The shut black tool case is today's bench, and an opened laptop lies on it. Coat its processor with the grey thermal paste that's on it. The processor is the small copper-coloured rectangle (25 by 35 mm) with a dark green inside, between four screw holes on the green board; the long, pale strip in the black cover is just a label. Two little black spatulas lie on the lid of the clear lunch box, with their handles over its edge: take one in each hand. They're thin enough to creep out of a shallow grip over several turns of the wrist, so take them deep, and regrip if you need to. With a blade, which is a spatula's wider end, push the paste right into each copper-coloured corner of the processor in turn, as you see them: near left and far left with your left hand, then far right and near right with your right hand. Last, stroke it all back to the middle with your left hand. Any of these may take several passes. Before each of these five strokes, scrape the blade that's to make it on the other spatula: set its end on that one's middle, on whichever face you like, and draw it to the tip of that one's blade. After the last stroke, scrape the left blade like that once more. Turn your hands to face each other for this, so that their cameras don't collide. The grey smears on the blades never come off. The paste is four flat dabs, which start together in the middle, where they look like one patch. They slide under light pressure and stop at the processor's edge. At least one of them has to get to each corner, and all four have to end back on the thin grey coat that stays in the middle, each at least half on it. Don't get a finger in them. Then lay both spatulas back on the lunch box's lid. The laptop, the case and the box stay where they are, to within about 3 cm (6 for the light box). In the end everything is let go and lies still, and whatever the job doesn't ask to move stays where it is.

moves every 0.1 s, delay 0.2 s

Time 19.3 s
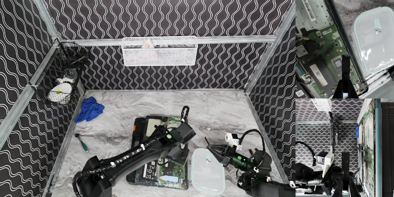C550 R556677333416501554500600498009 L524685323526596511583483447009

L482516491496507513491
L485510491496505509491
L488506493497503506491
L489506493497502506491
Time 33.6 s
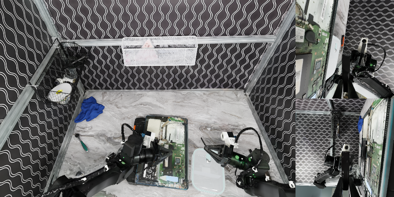C550 R552674330411499546501600502009 L515680327592534521531406516009

R513507511495511501492 L489517481489491537491
R514507511495511501492 L488518478489491540491
R514507512496511501492 L487520478488490542491
R512506510496510501492 L487524479487489544491
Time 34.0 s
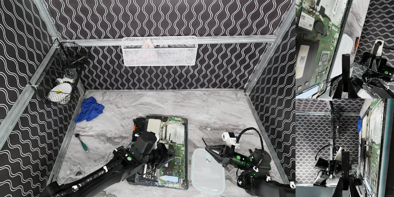C550 R553674330411500546500600501009 L519679323578559522555419522009

R508504509497508500492 L485526479486487544491
R506503507498506500492 L483525479487486543491
R504501505500504500492 L482523480488485542491
R502500503 L481522483489485540491
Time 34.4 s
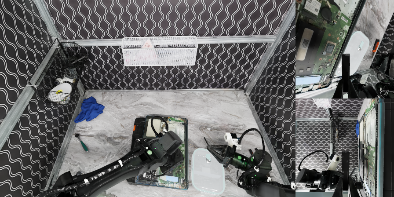C550 R555676332414501551500600497009 L524680317551584520578445530009

L481522485490486539491
L481521489491487534491
L482519492493488530491
L481518494494490522491
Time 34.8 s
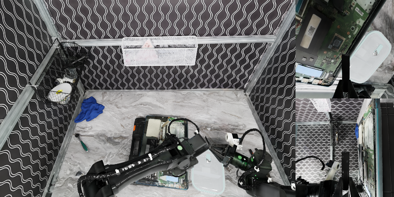C550 R556676333416502554500600496009 L530685314521596516588474540009

L480518494496491517491
L478514494497493513491
L481508495498495510491
L483504495498496508491
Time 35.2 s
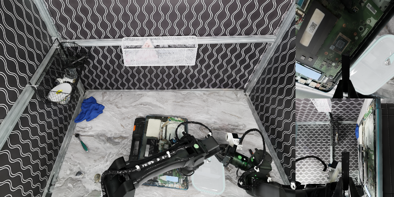C550 R556676333416501554500600497009 L531690314506599513588489547009

L483503495498497507491
L483503495498497507491
L484503495498497507491
L485503495498497507491
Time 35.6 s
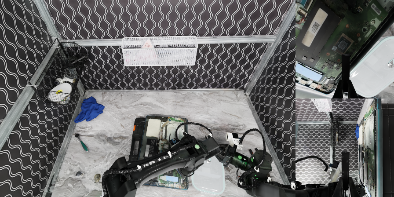C550 R556676333416501554500600498009 L530691314504599513587490548009

L488503496498498506491
L492503497499499504491
L496502499
L498502500
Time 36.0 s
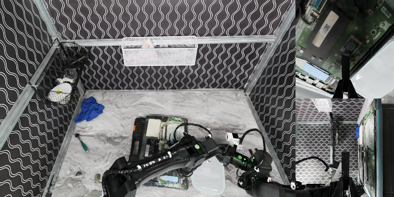C550 R556676333416501554500600498009 L527691313499599512586495550009

L499502500
L500502500
L500502500
L500502500
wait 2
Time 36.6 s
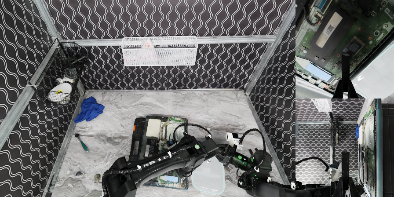C550 R556676333416501554500600498009 L526691313497599512586496550009

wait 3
L502502500
L503506500
L503509500
L503510500
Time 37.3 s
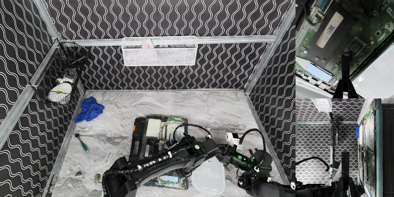C550 R556676333416501554500600498009 L526692313497599512586497550009

L503509500
L503507499
L502506497
L501506494496500499491
